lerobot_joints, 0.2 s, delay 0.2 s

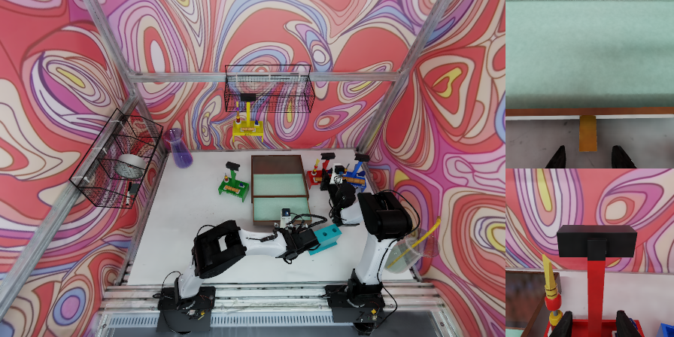R joints 2 113 37 76 -2 0, 483 -288 136, 100 5 0, 5 -100 0, 34. L joints -73 117 74 -28 -42 -63, 239 -66 40, 71 -1 -71, 0 -100 1, 33. Camera -122 58 885, 64 0 -77, -1 -100 -1
{"right_j1.pos": 2.2, "right_j2.pos": 113.0, "right_j3.pos": 36.9, "right_j4.pos": 75.8, "right_j5.pos": -1.9, "right_j6.pos": -0.2, "right_grip.pos": 37, "left_j1.pos": -72.8, "left_j2.pos": 117.0, "left_j3.pos": 74.0, "left_j4.pos": -27.9, "left_j5.pos": -42.1, "left_j6.pos": -63.3, "left_grip.pos": 36}

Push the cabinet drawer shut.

{"right_j1.pos": 2.2, "right_j2.pos": 113.0, "right_j3.pos": 36.9, "right_j4.pos": 75.8, "right_j5.pos": -1.9, "right_j6.pos": -0.2, "right_grip.pos": 37, "left_j1.pos": -69.9, "left_j2.pos": 117.6, "left_j3.pos": 74.9, "left_j4.pos": -26.0, "left_j5.pos": -41.1, "left_j6.pos": -59.4, "left_grip.pos": 36}
